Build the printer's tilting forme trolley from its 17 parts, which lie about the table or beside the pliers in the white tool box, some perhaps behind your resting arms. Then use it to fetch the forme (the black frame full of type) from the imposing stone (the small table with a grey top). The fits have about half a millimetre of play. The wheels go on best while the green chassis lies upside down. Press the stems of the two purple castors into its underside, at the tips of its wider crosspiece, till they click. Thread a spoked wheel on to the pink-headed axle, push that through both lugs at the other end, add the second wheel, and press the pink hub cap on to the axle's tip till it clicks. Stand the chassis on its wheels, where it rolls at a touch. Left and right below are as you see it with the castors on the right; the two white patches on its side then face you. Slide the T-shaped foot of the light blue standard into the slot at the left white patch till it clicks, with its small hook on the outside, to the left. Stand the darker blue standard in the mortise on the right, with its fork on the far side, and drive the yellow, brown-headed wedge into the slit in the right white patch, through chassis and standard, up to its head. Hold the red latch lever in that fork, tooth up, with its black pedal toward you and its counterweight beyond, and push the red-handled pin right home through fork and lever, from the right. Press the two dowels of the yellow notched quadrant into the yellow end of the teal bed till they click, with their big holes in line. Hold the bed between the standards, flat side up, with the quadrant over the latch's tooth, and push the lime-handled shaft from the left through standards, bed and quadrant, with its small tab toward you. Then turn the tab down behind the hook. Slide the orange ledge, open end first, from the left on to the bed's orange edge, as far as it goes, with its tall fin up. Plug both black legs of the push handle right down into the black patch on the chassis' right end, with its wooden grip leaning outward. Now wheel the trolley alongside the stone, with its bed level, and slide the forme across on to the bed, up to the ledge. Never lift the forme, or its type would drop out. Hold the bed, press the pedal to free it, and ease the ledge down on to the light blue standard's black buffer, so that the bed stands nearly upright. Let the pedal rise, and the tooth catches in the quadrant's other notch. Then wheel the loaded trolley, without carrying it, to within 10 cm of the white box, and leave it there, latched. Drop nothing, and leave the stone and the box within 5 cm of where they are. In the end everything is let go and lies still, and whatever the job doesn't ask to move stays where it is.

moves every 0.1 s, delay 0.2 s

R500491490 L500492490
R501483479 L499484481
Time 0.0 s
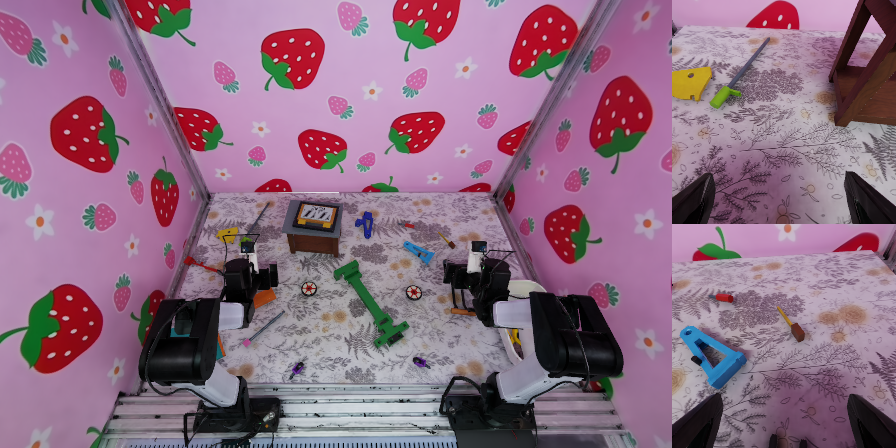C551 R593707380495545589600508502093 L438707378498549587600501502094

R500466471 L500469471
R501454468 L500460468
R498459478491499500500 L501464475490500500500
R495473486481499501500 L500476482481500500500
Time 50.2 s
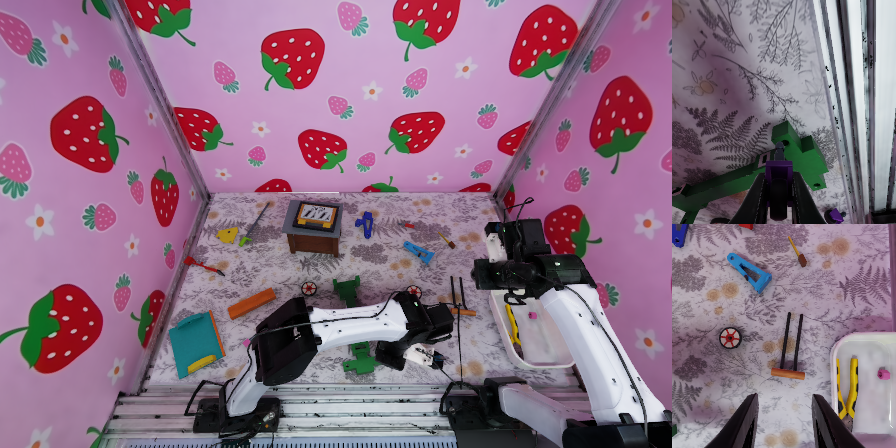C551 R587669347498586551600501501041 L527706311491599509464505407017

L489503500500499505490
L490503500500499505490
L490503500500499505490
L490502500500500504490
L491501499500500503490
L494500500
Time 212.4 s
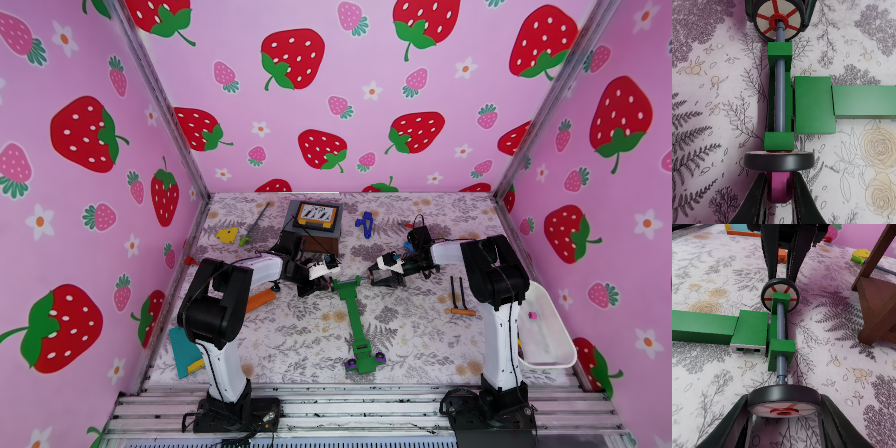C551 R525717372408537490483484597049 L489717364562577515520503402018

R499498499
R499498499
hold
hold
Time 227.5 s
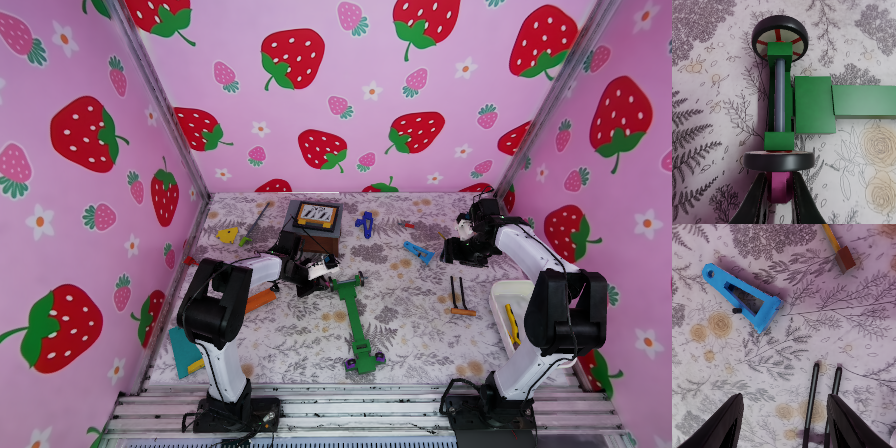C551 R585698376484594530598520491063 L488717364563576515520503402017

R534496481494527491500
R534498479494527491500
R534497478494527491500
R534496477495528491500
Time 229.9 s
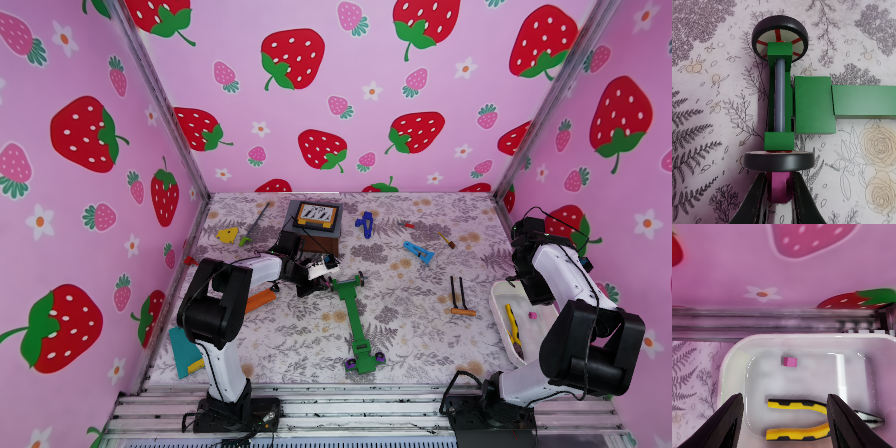C551 R634691346560580499501499400063 L488717364563576515520503402017

R509523499500504494500
R508520499500503495500
R506520495498502495500
R506518494497502496500
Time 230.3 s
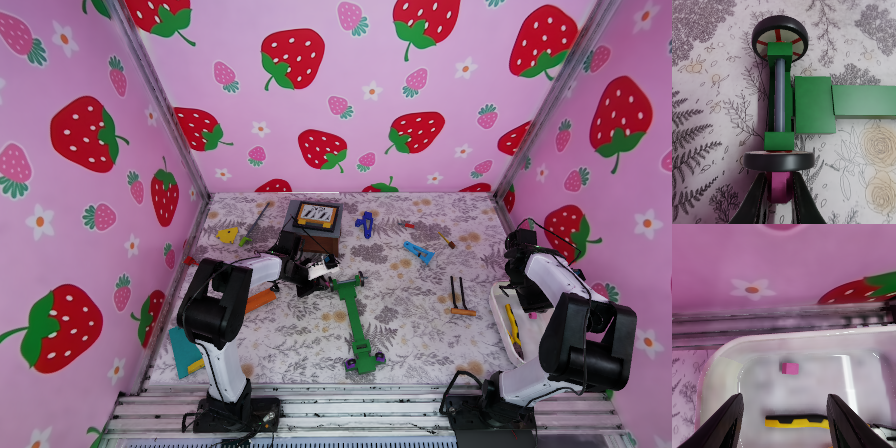C551 R635700345563578499496502400063 L488717364563576515520503402017

R506515495497502496500
R506513494497502496500
R505512493497501496500
R505512492496501496500
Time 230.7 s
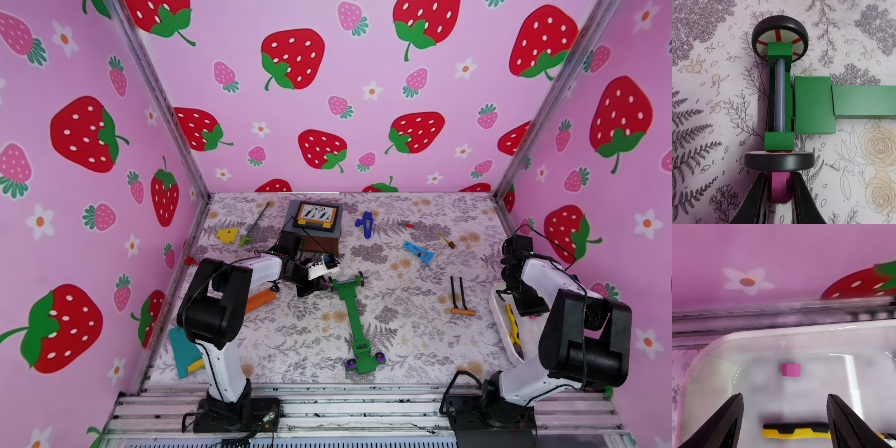C551 R635704345563578500495503400063 L488717364563576515520503402017

R505512493496501496500
R505509493495501496500
R505507493495501496500
R505505493495501497500
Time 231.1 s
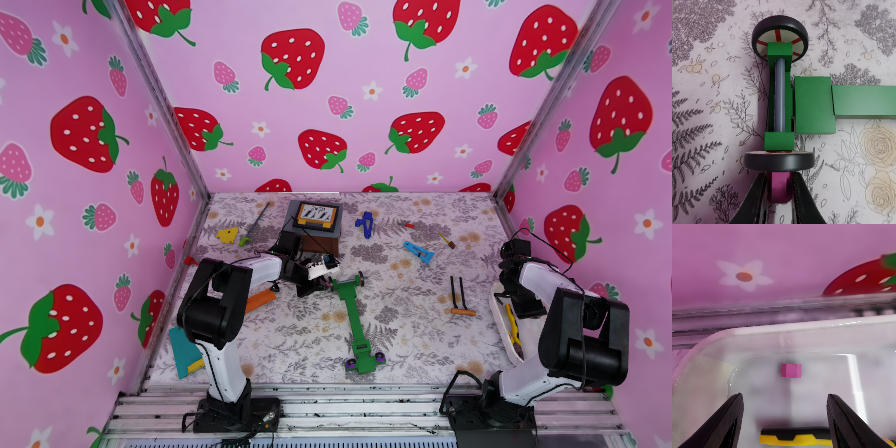C551 R635707345563577501495505400063 L488717364563576515520503402017

R504504492495501497500
R504504492494501497500
R504504491494501497500
R503504492495501497500
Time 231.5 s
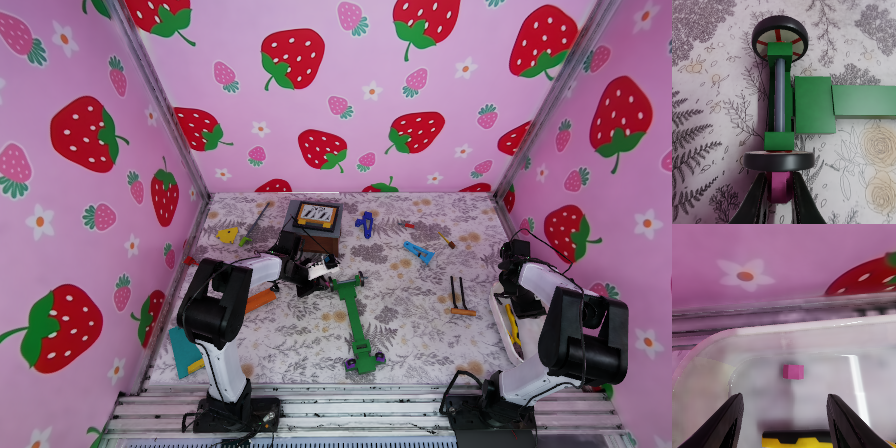C551 R635708345564577501495505400063 L488717364563576516520503402017

R502502493496501498500
R501500496
hold
hold
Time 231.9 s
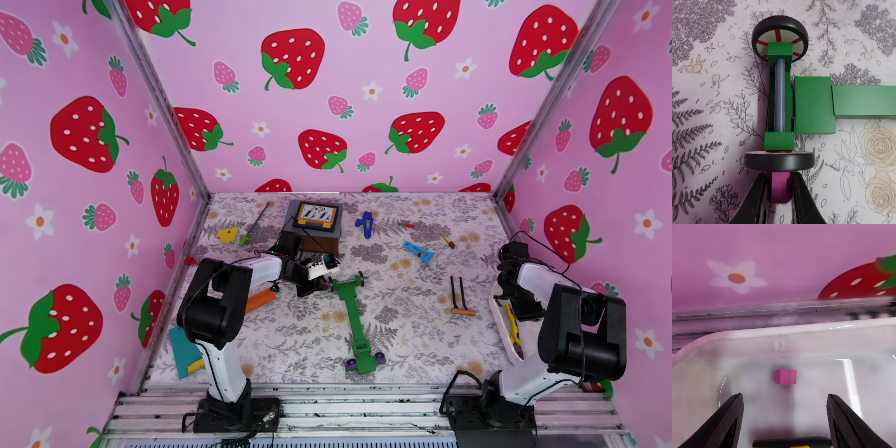C551 R636709344566575497495501400063 L488717364563576516520503402017

hold
hold
hold
hold
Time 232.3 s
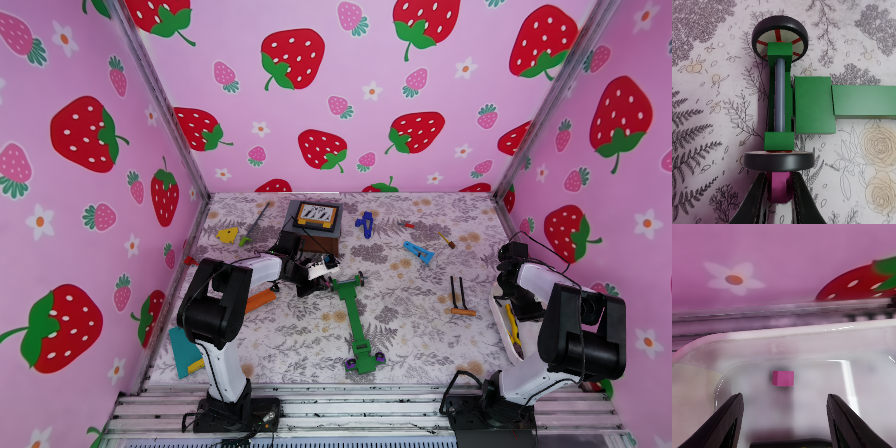C551 R636709343566575497494500400063 L488717364563576516520503402017

R501502502501500500495
R502505502501501500495
R503507502501501500495
R504509502501502500495
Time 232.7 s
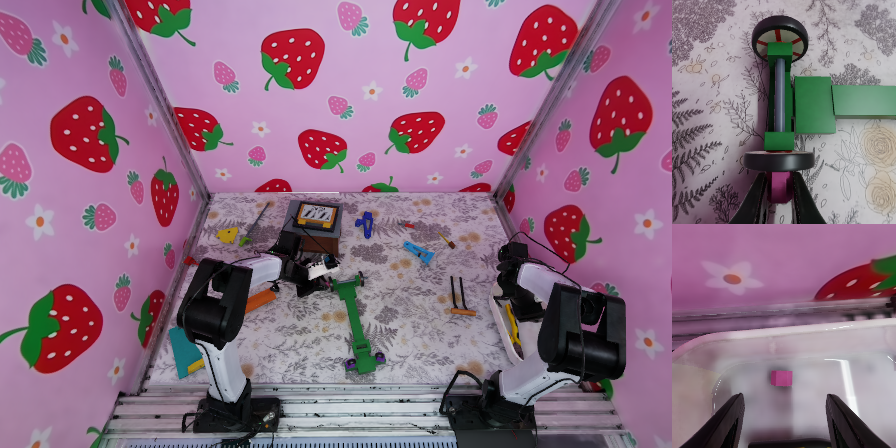C551 R636709343566575496494500400061 L488717364563576516520503402017

R503506502502501500495
R503507502502501500495
R503507502502502500495
R503510501501502500495
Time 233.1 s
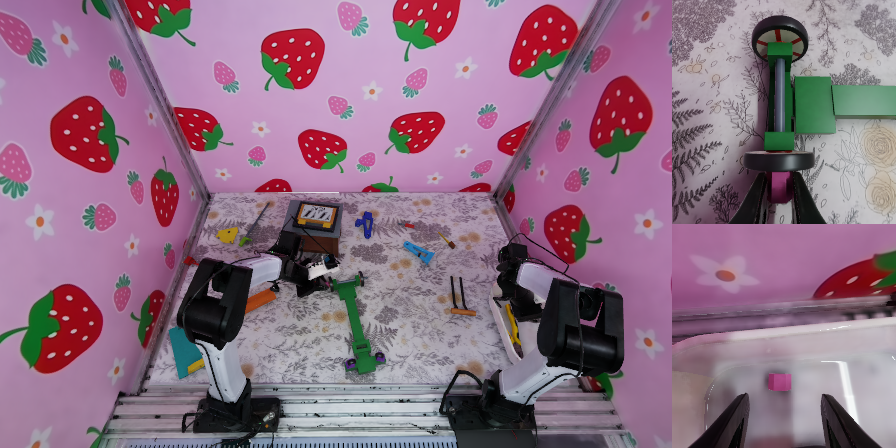C551 R637711343566575494493499400054 L488717364563576516520503402017

R503511500
R502508501
R502508501
R503509501
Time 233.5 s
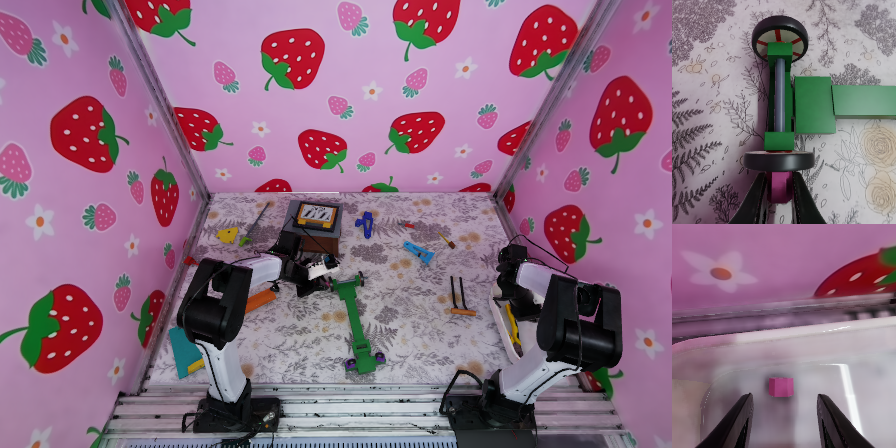C551 R638714343565575493491499400049 L488717364563576516520503402017

R503511500
R504511500
R502508500
R502508501
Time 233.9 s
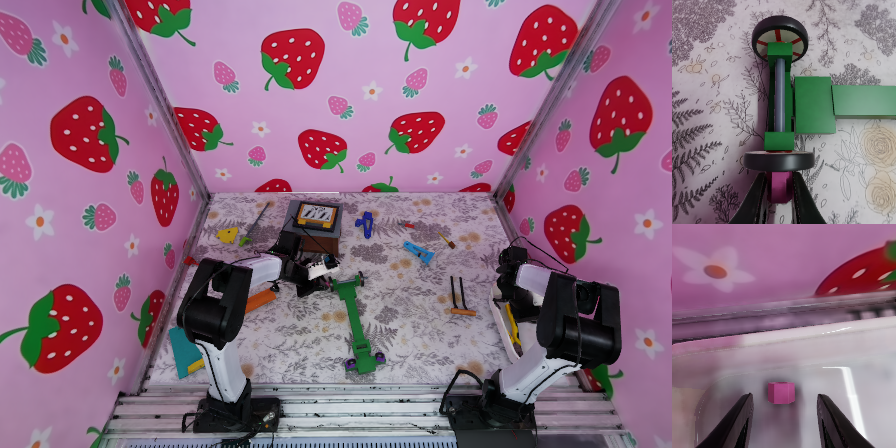C551 R639716343565575493490499401049 L488717364563576516520503402017

R502509501
R503511501
R504511500
R502508501
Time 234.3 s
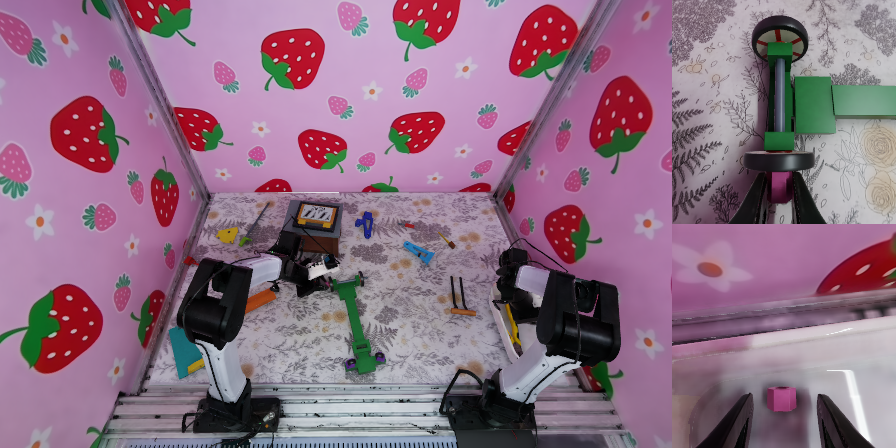C551 R640718343566575493489500401049 L488717364563576516520503402017

R501505501
R500504502
R499504501
R499503500
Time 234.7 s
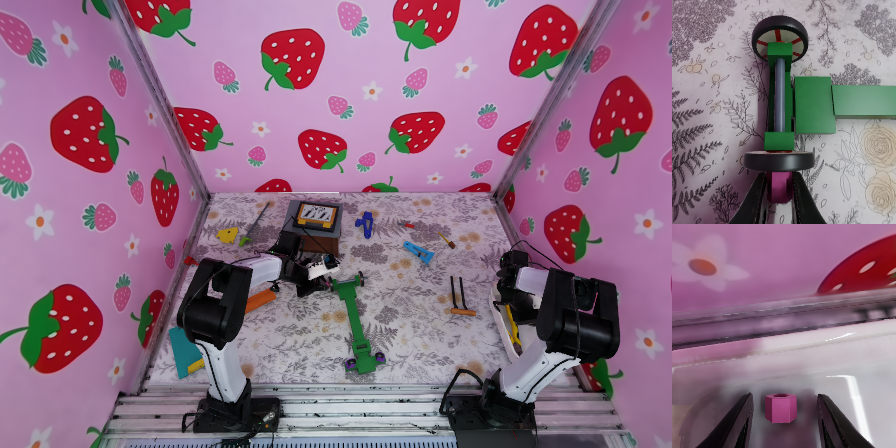C551 R641719343566575493488501401049 L488717364563576516520503402017

R499503500
R499503500
hold
hold
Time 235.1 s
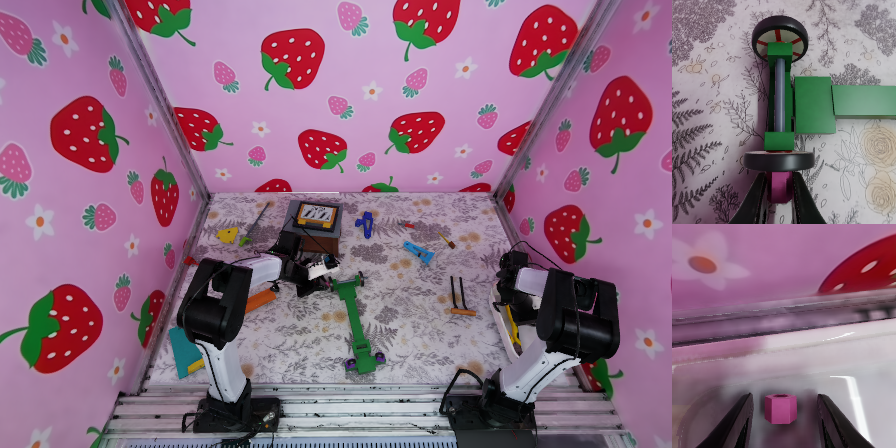C551 R641720343566575493490500401049 L488717364563576516520503402017

R499501500501500501460
R499501500501500501460
R499501500500500501471
R499500501500500501480
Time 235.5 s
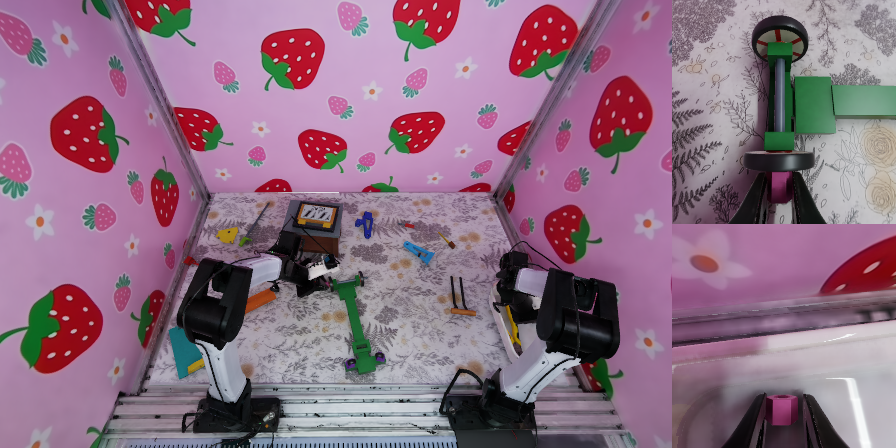C551 R641720343566575494490500400025 L488717364563576516520503402017

R499500501500500501480
R499500501500500501480
R499489501
R499477501
R500466502
R501455503
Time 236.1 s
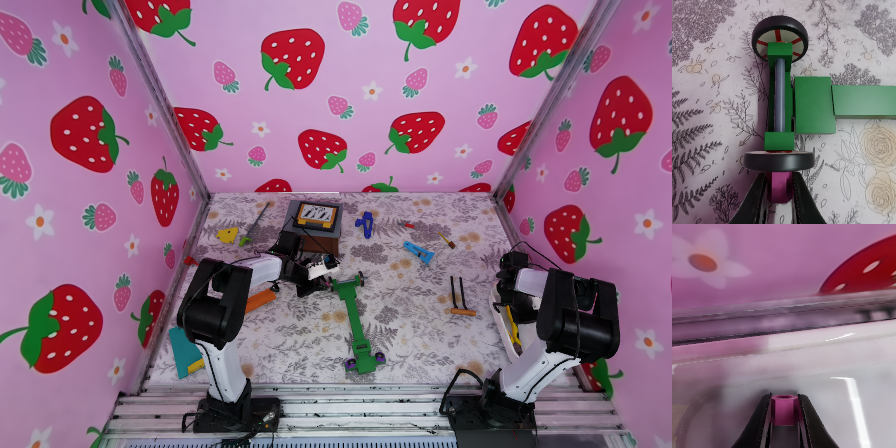C551 R641720342566575493490499400021 L488717364563576516520503402017

R502451503
R501452500
R499453499499499500490
R496454499
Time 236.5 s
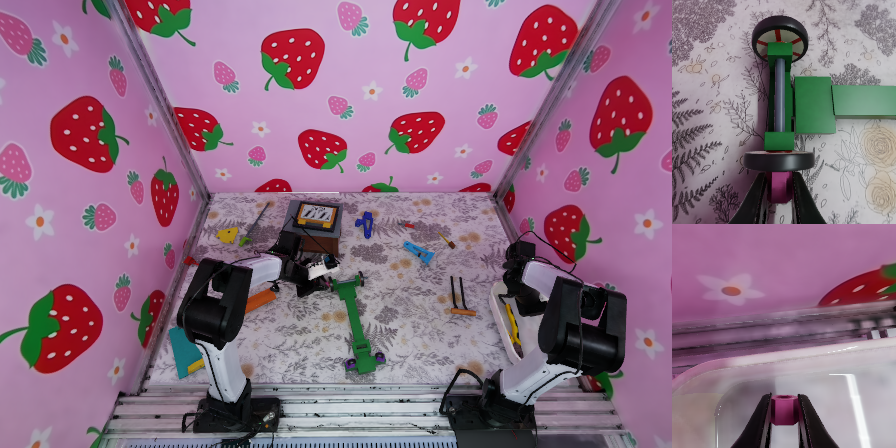C551 R641709344565576495491501400021 L488717364563576516520503402017

R492456502498494502490
R489458505497490503490
R485468509496484505490
R481477514496480505490
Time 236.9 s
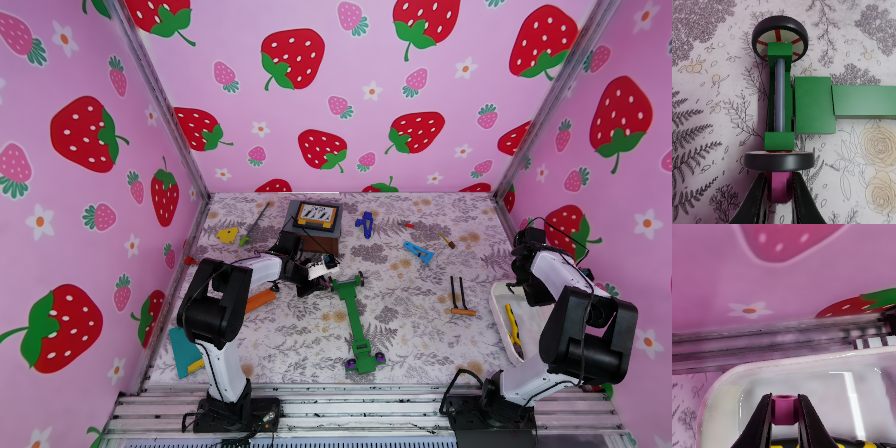C551 R641697346564576496492501400021 L488717364563576516520503402017

R478487518495476506490
R477492522496474506490
R477494526498473505490
R477494528499473505490
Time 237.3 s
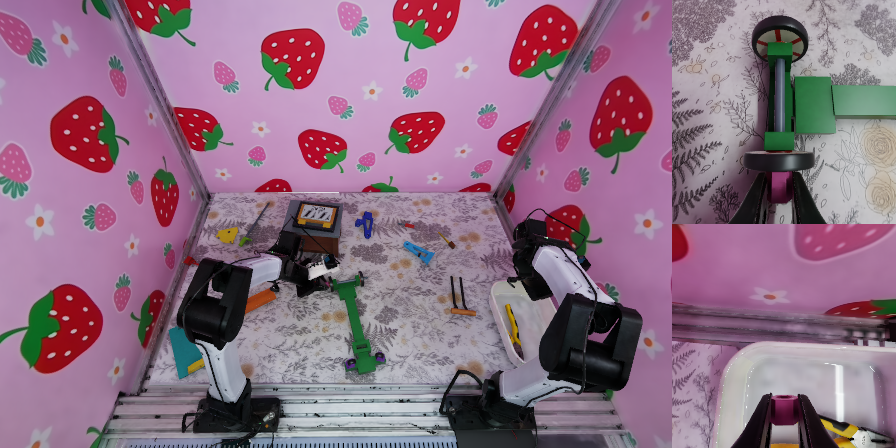C551 R636693349559580502511495401021 L488717364563576516520503402017

R476494530501472504490
R476494531502472503490
R475494531502472503490
R474494530502472503490
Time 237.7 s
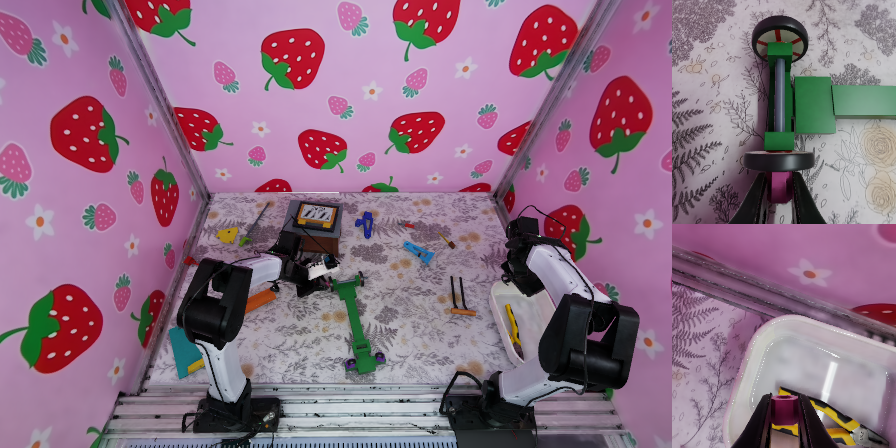C551 R628695356550585514539491408021 L488717364563576516520503402018

R473495528503471502490
R473495528503471502490
R472495527504471501490
R471494527504471501490
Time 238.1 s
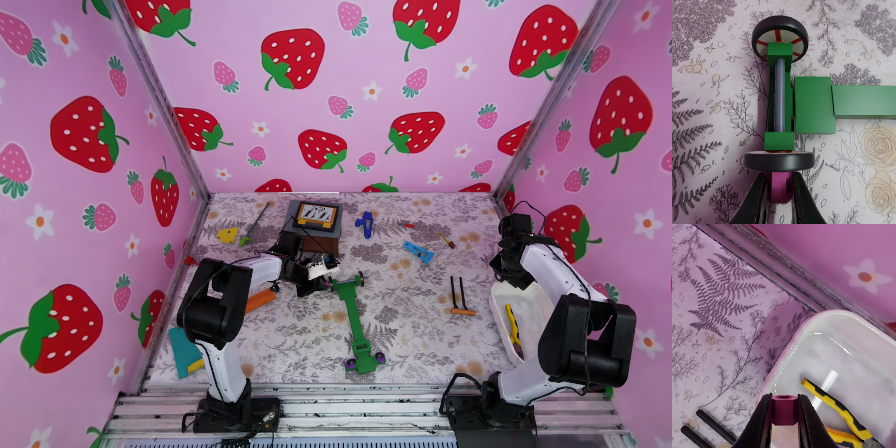C551 R620696362541588525563492423021 L488717364563576516520503402018

R470494526504471500490
R470493525505471500490
R469493524505471500490
R469493523505471500490
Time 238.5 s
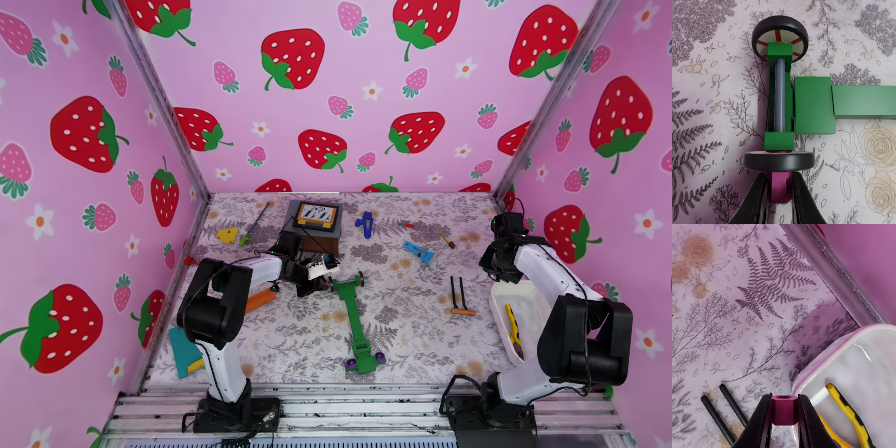C551 R612697368532588535581493442021 L488717364563576516520503402018

R468492523506471499490
R468492523507471499490
R476492517506478499490
R477491516507480499490
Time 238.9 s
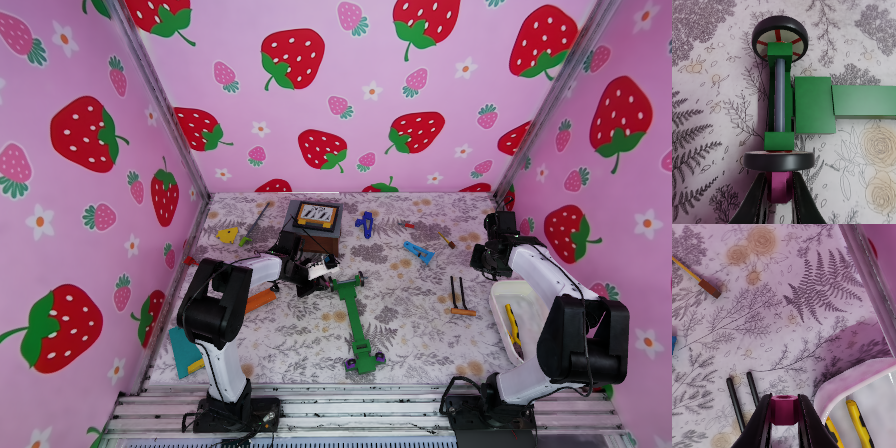C551 R605697371522588541593494463021 L488717364563576516520503402018

R478491515507481499490
R477491515507482499490
R482490513507486500490
R485489513507488500490
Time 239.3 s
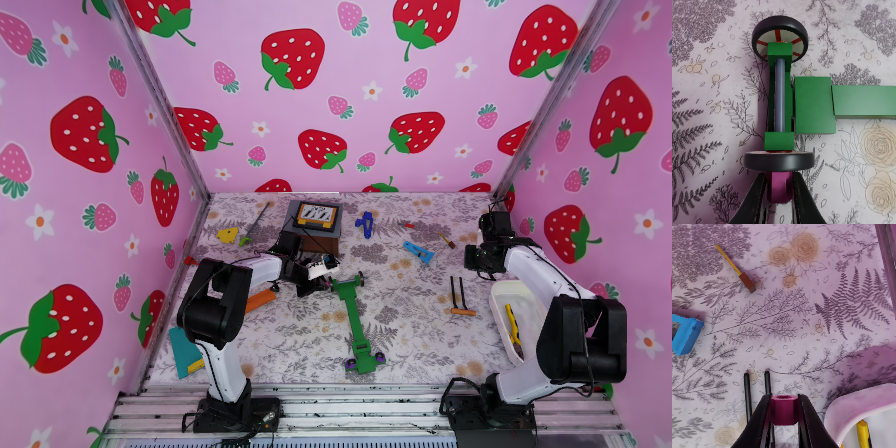C551 R600697374514588546598494481021 L488717364563576516520503402018

R486490511506489500490
R485490511506489499490
R484491511506489499490
R484491511507489500490
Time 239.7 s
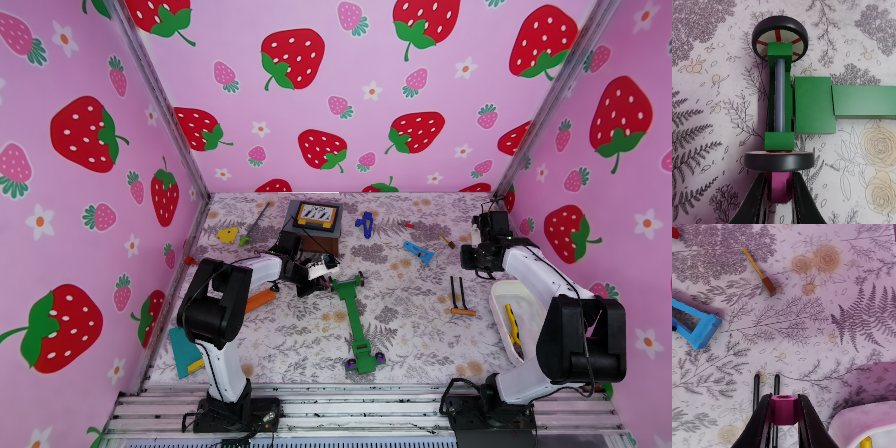C551 R597697375510587549599494492021 L488717364563576516520503402018

R485491511507489500490
R487491509506492500490
R489490508506494500490
R492491508505496501490
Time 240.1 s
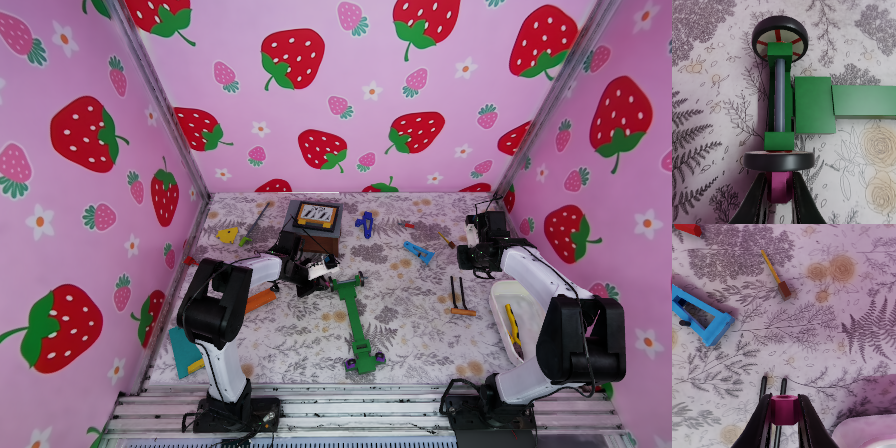C551 R594697376506586550600493500021 L488717364563576516520503402018

R493491507505497501490
R494491507505498501490
R494491507505498501490
R495491506505498501490
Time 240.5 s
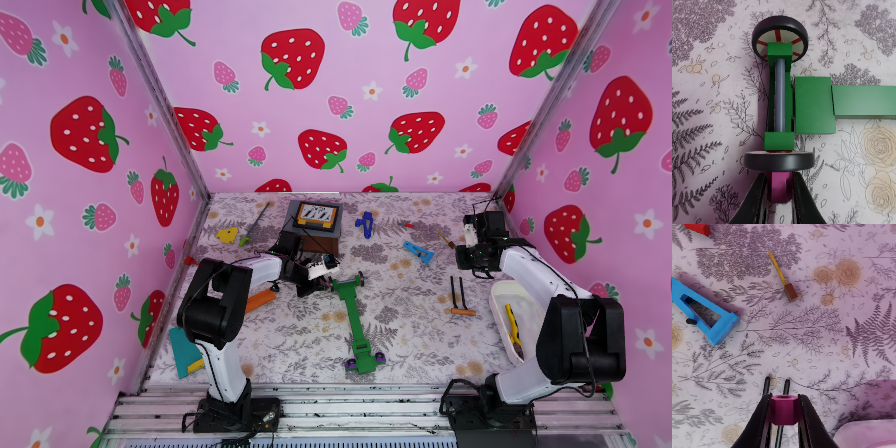C551 R593697377505586551600493503021 L488717364563576516520503402018

R496493505504499501490
R498494503503499500490
R499496501
R500498500
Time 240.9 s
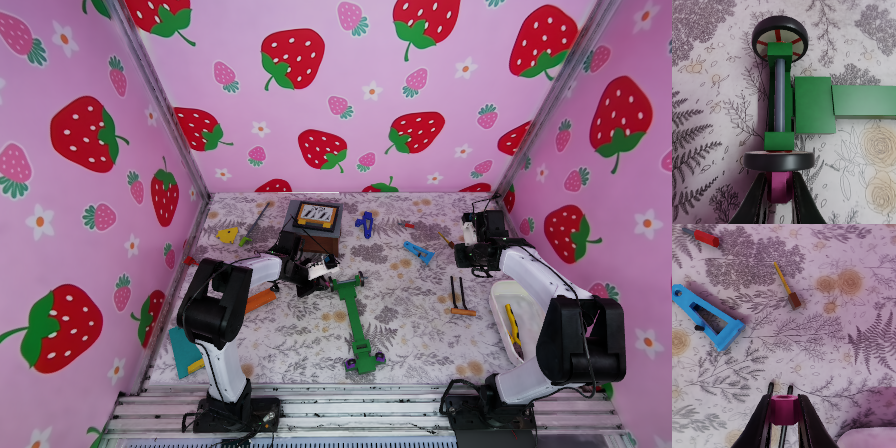C551 R592695378504584554600493504021 L488717364563576516520503402018

hold
hold
hold
hold
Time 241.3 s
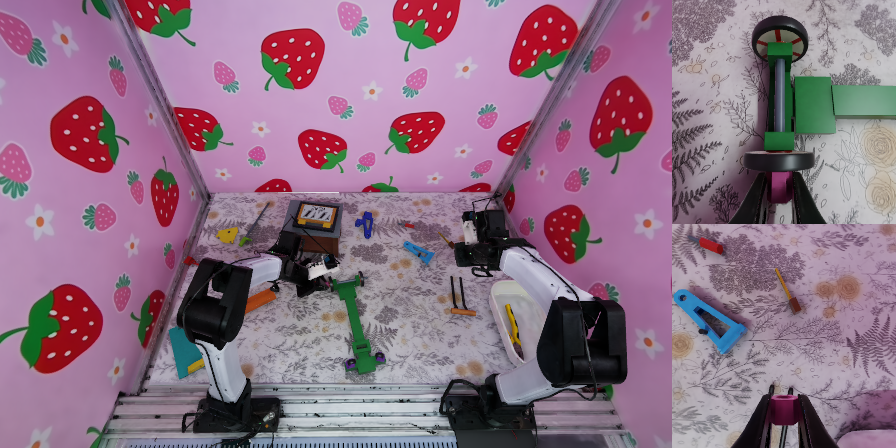C551 R591694379503583555600493505021 L488717364563576516520503402018

R491500501501493499490
R482499504502485498490
R474497506504479497490
R471495509506476497490
R470495509507474497490
R470494508507474496490
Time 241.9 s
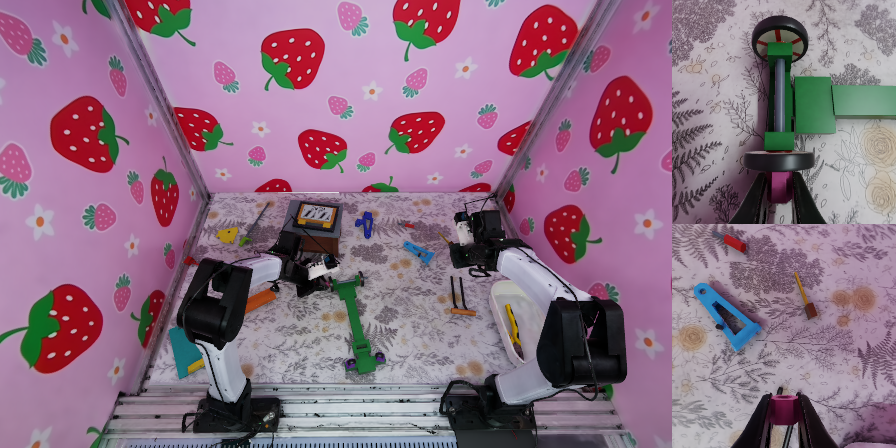C551 R586695379497583556598491518021 L488717364563576516520503402018

R469493508508474496490
R469493507509473496490
R469494505509474496490
R469494504509474496490
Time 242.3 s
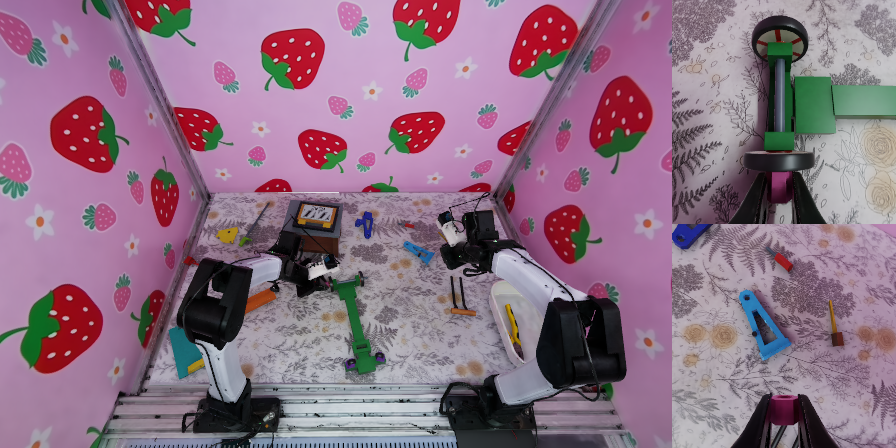C551 R576693381484579560588485544021 L488717364563576516520503402018

R468492504510474496490
R469491504511474496490
R469492502511474496490
R469492501511474496490
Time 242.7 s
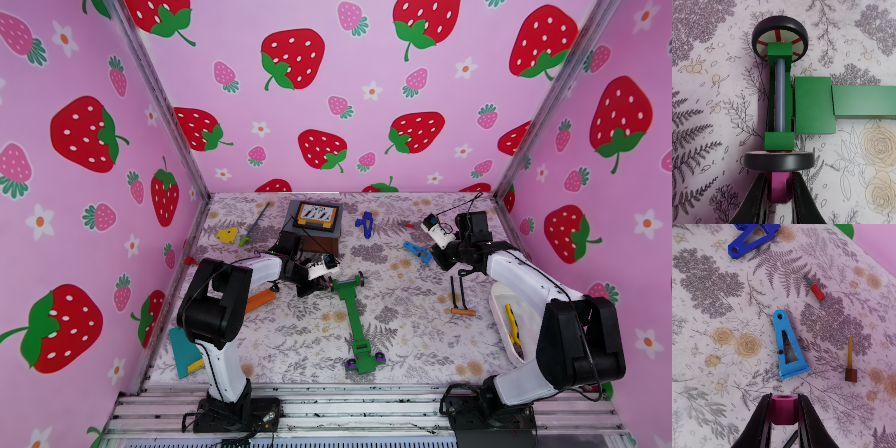C551 R569692382473575560576478561021 L488717364563576516520503402018

R468492500512474496490
R469492499512474496490
R469493498513475496490
R469492497513475496490
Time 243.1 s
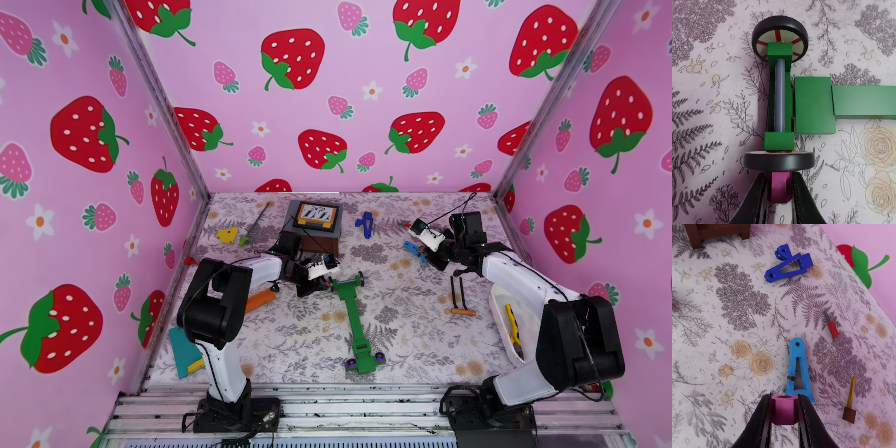C551 R560690382461570560557468575021 L488717364563576516520503402017

R469492496514475496490
R470491496514475496490
R471492495514476497490
R471492493514476497490
